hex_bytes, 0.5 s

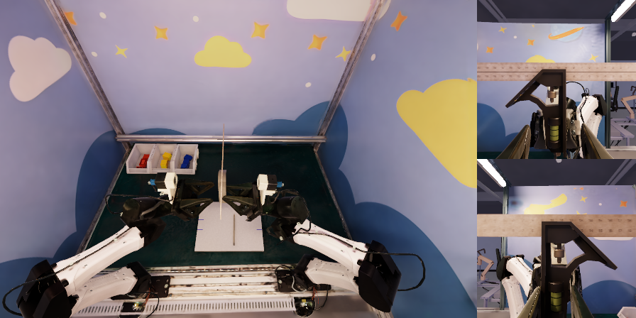R -17 473 296, -87 -48 -2, -3 2 100, 27. L -70 465 294, 89 -45 2, 2 -2 -100, 51. Camera 891, 2 74 67, 100 -3 0

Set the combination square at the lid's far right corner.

800800800800800800FFF7BC8028977F580A7F9775
